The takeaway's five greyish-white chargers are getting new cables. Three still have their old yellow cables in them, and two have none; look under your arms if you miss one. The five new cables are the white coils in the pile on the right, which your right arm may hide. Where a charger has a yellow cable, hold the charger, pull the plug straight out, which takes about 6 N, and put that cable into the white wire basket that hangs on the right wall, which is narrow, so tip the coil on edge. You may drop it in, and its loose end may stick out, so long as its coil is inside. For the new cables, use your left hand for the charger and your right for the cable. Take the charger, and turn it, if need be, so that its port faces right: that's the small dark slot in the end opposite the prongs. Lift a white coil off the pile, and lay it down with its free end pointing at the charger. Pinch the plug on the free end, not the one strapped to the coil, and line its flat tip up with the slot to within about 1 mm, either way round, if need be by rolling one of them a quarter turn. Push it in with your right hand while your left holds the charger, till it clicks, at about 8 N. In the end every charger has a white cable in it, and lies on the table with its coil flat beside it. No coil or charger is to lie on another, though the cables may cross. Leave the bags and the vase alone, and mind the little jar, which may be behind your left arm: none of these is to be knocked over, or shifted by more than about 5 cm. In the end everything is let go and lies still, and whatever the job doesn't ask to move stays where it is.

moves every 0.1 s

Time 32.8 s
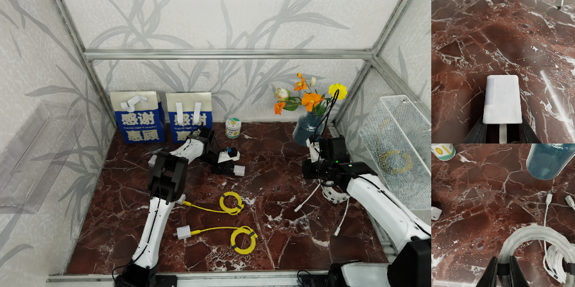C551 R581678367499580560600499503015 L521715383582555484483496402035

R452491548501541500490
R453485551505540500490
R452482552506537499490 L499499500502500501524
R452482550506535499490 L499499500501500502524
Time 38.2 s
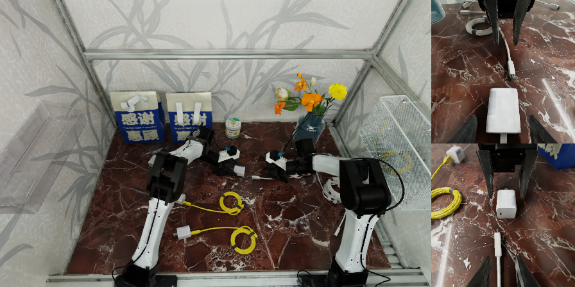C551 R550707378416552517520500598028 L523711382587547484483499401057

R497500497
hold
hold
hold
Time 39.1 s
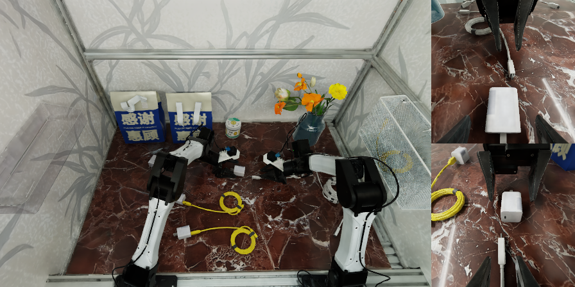C551 R546709377415551512515502599028 L523712382587547484482499402071

R486520498501494499500 L501507501
R496516501502497499500 L501501502
R500512504503499499500 L501499503
R501504505504500500500 L501499503
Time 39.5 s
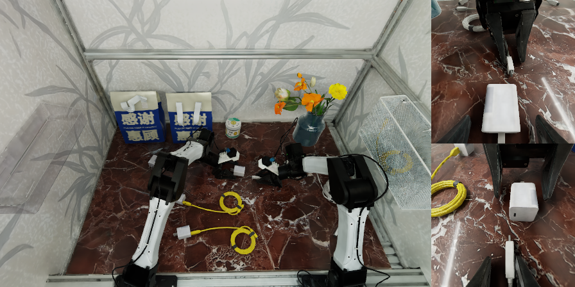C551 R544715375415552507511504599028 L523714382587547483482499402071

R501500506504500500500 L501499503
R501500504503500500500 L501499502
R502501503
R502501503
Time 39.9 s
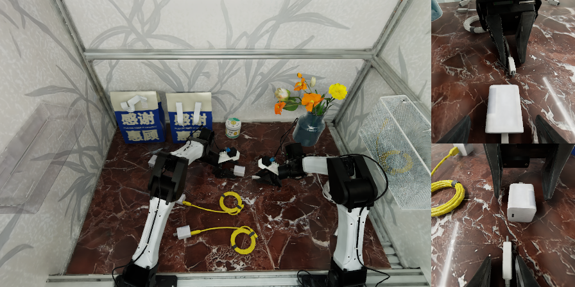C551 R544715375415552508511503599028 L523713383587547484481500402071

R501501503
R501500502
R502500502
R502500501
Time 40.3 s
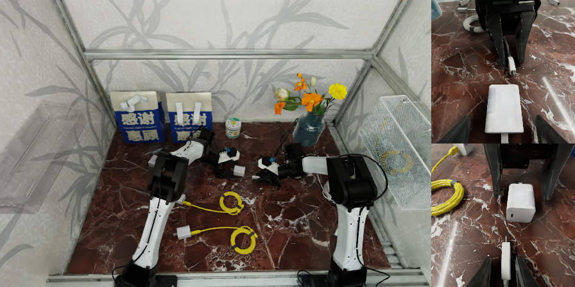C551 R544715376415552508511502599028 L523714383587547483481500402071

hold
hold
R500500500500500499471 L500500500499500500460
R500500500500500499471 L500500500499500500460
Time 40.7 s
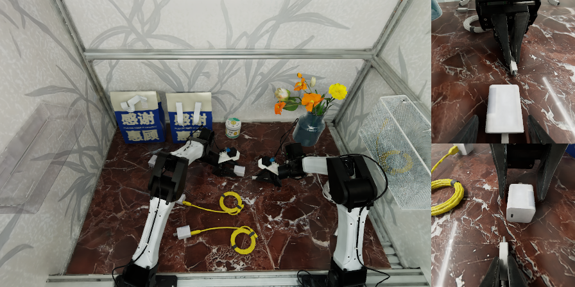C551 R543715376415552508511501599009 L523714383587547483481500402045

R501500500500500499489 L500500499500500500460
R501500501500501499492 L500500499500500500465
R501500501500501499492 L500500499500500500466
R500500501500501499492 L500500499500499500466
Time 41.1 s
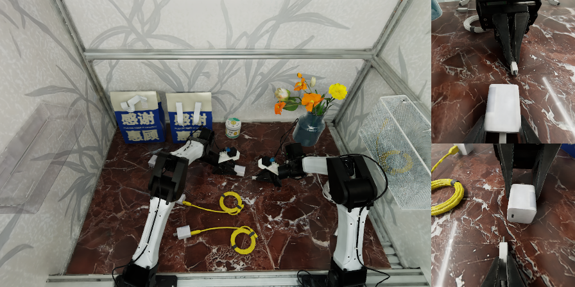C551 R544715376415552508510501599008 L523713383587547483481500402035

hold
hold
hold
hold
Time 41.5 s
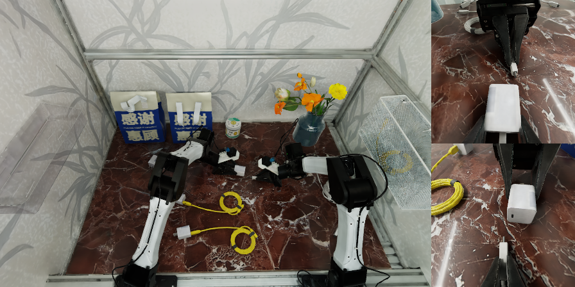C551 R544715376415552509511501599008 L524713383588545484482500402035

hold
hold
hold
hold
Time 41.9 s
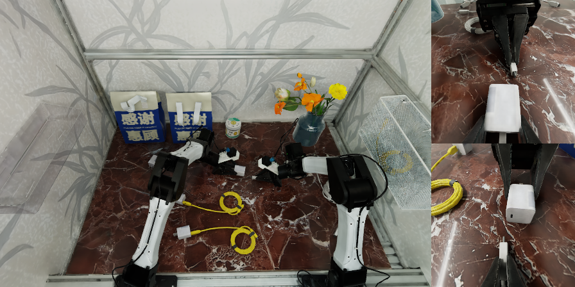C551 R544715376415552509511501599008 L524714383587546484482500402035

hold
hold
hold
hold
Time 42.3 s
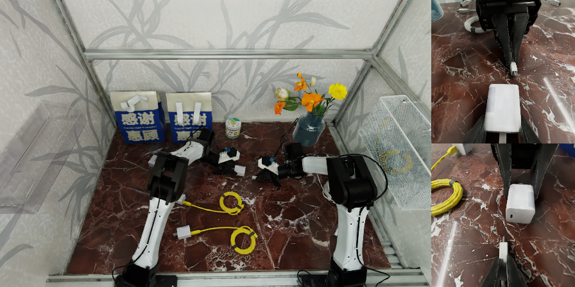C551 R544715376415552509511501599008 L524714383587547484482500402035

hold
R502497497498504500492
R502493496496508500492
R502490496494511500492
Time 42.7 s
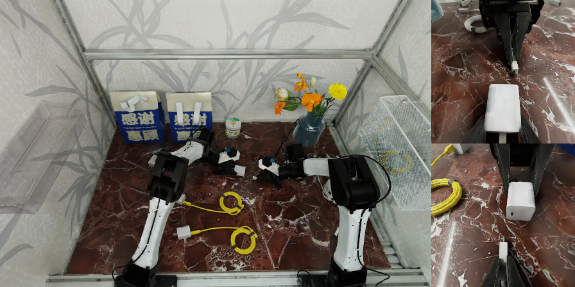C551 R545715375416554512516503599008 L524714383587547484482500402035

R500488498494512501492
R495488503496508502492
R491489507499504502492
R487490509501501503492
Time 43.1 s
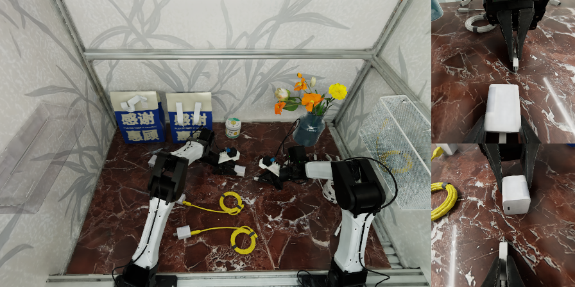C551 R545715374419557517526508596008 L524714383587547484482500402035

R486490508502499503492
R486490508503498503492
R486490509503498503492
R487491508503498503492
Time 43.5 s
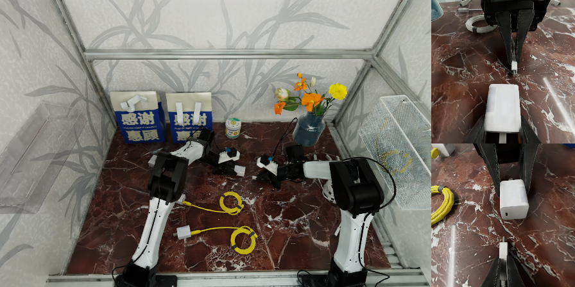C551 R544715376420557518527507596008 L524714383587547484482500402035

R487492508503498503492
R488493507503497503492
R488493507503497504492
R488494507502497504492
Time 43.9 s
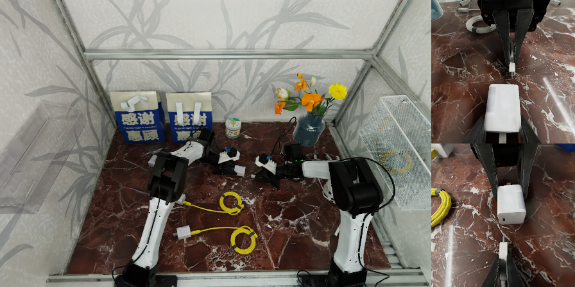C551 R542714377420558519527506596008 L524714383587547484482500402035

R489496505502497504492
R489497505501497504492
R489498504501497503492
R490498504501497503492
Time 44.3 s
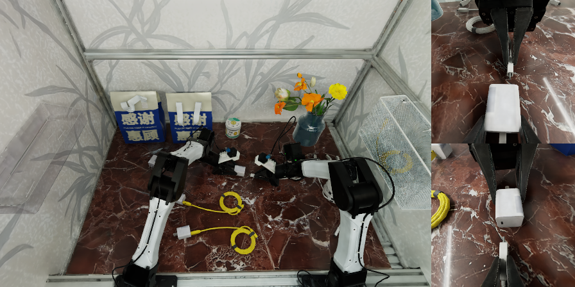C551 R542713378420557520527505596008 L524714383587547484482500402035

R490499503500497503492
R491499502500497504492
R491499502500497504492
R491499501500497504492
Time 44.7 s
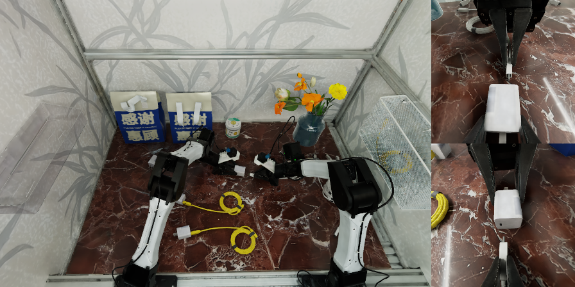C551 R541714378420557520527504596008 L524714383587547484482500402035

R492499500500497504492
R494497499500498504492
R496496500500498503492
R498496500
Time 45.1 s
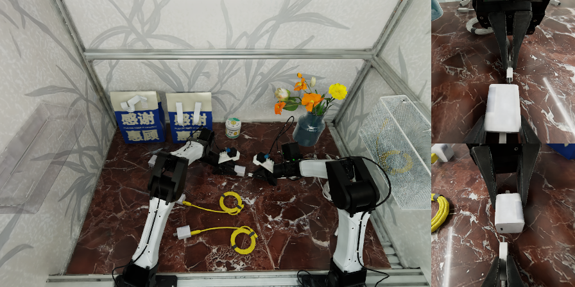C551 R540713379419555518525505597008 L524714383587547484482500402035

R499498500
hold
R500502498
R501502498
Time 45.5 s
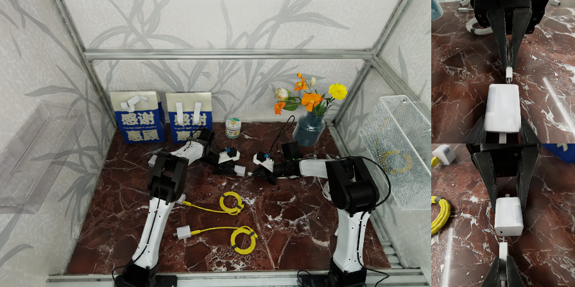C551 R539712379418554518524505597008 L524714383587547484482500402035

R501502498
R501502498
R501502499
R501502499
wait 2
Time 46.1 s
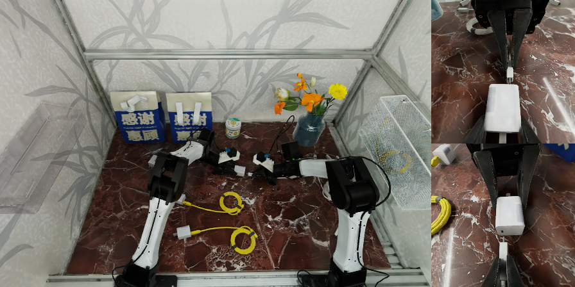C551 R539713378418555517524506597008 L524714383587547484482500402035

hold
R500501499
R499501498
R498501498
R498501498
R497501499
R498501499
R498501500
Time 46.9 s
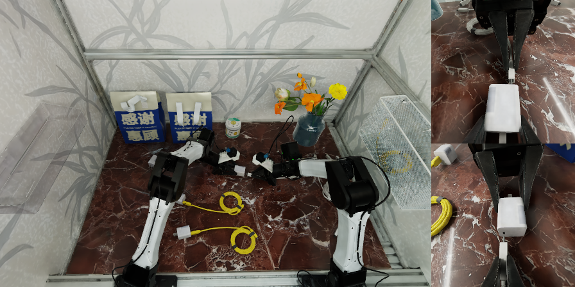C551 R539713378418555517524506597008 L524714383587547484482500402035

R498501500
R498501500
R498501501
R498501501
R498501501
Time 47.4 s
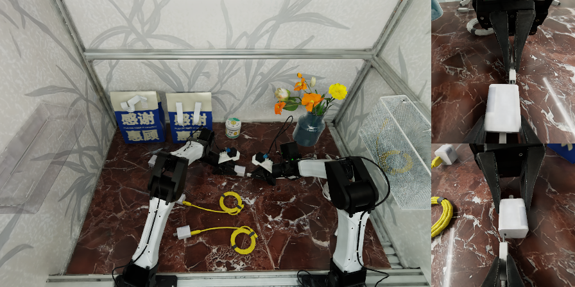C551 R538713378418554517523505597008 L524714383587547484482500402035

R498501502
R499502501
R499502501
R499502501
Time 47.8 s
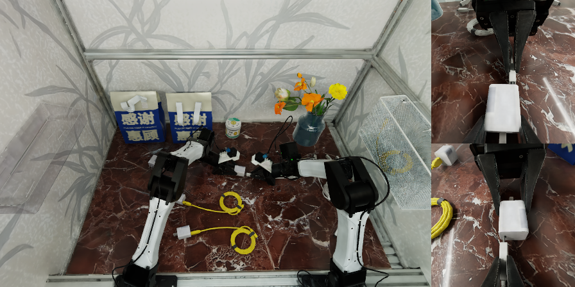C551 R537712378418554517523505597008 L524714382587547484482500402035

R499502501
R499502501
R500502501
R499502501
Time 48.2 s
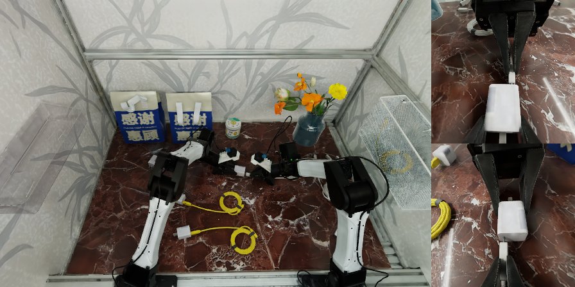C551 R537713378418555517524505597008 L524714382587547484482500402035

hold
R498501500
hold
hold
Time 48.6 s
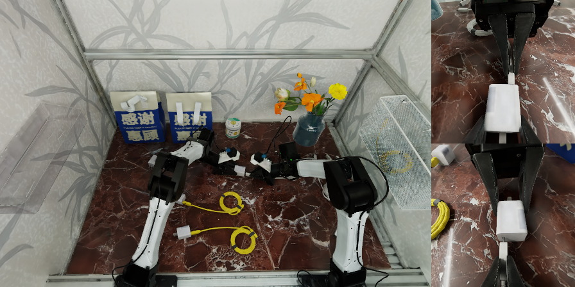C551 R537713378418555518525506597008 L523714382587547484482500402035

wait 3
R498499500
R498499499
R497499499
R497499499
R497499499
R496499499
R496499499
R497499499
R497499499
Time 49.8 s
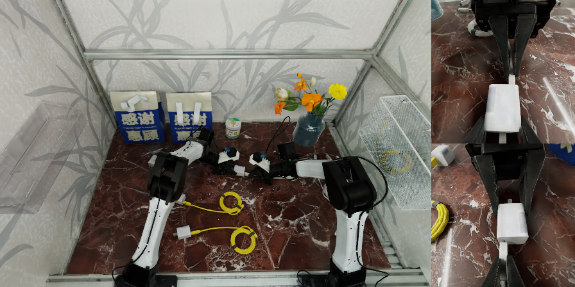C551 R536713379418555518524504597008 L523714383587547484482500402035

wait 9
R494499497500499502492 L505504496499502499490
R488498496501497504492 L509507492498503499490
R481497492501494507492 L514511486497504499490
R475496488502492509492 L520515480496506499490
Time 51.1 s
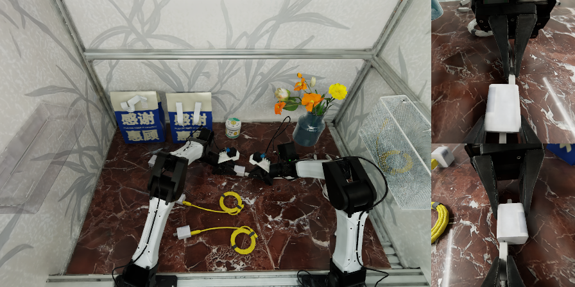C551 R536713379418554518525505597008 L523714383587547484482500402035

R469494484503490511492 L525518475495507498490
R463492481504487513492 L529522469494509498490
R464492481503487511492 L528522469494509498490
R466492481502487510492 L528522469494509498490
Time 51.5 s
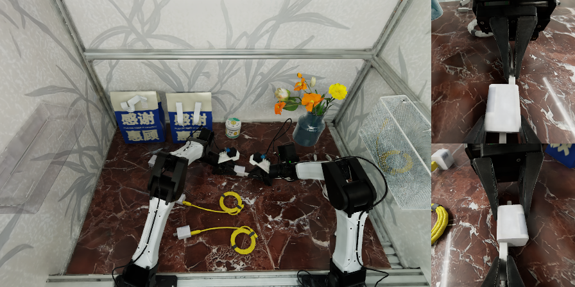C551 R535713379417552520526505596008 L523714383587547484482500402035

R477494488501491506492 L518515479495506499490
R489497494500494502492 L509509489497503499490
R496499498499497499492 L504504495498501500490
R503500501499499497492 L499500501500500500490
R502500501499499497492
